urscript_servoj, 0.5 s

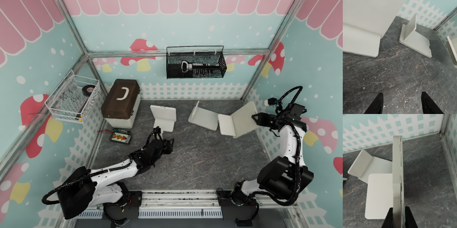R joints -35 84 77 -44 -37 -15, 362 -428 252, 75 23 -62, 5 -95 -30, 12. L joints -50 69 30 13 -16 -39, 272 59 145, 76 -47 -44, -25 -85 47, 49. Camera -125 45 883, 63 0 -78, 0 -100 0
servoj([-0.6153, 1.4598, 1.3454, -0.7756, -0.6537, -0.2671]) # right
rq_move(222) # right
servoj([-0.8702, 1.2006, 0.5151, 0.2234, -0.2713, -0.6814]) # left
rq_move(121) # left

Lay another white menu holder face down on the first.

servoj([-0.5261, 1.5328, 1.1127, -0.2800, -0.8306, 0.3445]) # right
rq_move(255) # right
rq_move(118) # left
